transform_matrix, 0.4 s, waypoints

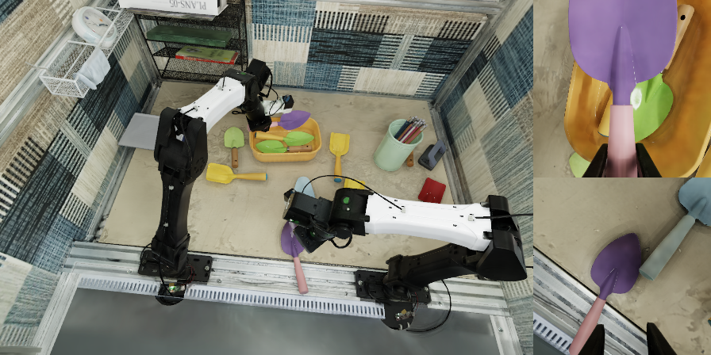R 88 -50 112, 18 17 -97, 68 -74 0, 35. L 448 95 115, 24 -29 -93, -93 -35 -13, 22. Camera -182 46 845, 51 3 -86, 9 -100 2
right matrix: 0.712 0.678 0.183 0.088 0.656 -0.735 0.170 -0.050 0.250 -0.001 -0.968 0.112; gripper: 0.035
left matrix: 0.289 -0.927 0.241 0.448 -0.891 -0.352 -0.286 0.095 0.350 -0.132 -0.927 0.115; gripper: 0.022

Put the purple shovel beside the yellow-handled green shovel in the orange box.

right matrix: 0.920 0.262 0.293 0.014 0.252 -0.965 0.072 -0.047 0.302 0.008 -0.953 0.107; gripper: 0.036
left matrix: 0.021 -0.987 0.157 0.484 -0.927 -0.078 -0.367 0.074 0.374 -0.138 -0.917 0.113; gripper: 0.000
